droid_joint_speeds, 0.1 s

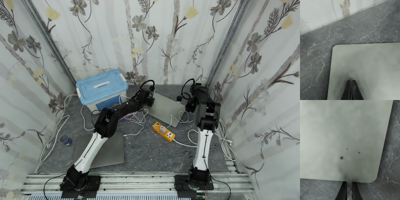R joints -10 137 114 -63 -10 -72, 476 -356 14, 7 17 -98, 88 -47 -1, 6. L joints -34 153 125 -9 0 -1, 578 -87 28, 66 -45 -60, -57 -82 -1, 0. Camera -127 -68 887, 63 0 -78, 0 -100 0

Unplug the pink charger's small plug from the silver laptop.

[0.00, -0.02, -0.05, 0.05, -0.04, 0.98, 1.00, 0.00, 0.00, 0.00, 0.00, 0.00, 0.00, 1.00]
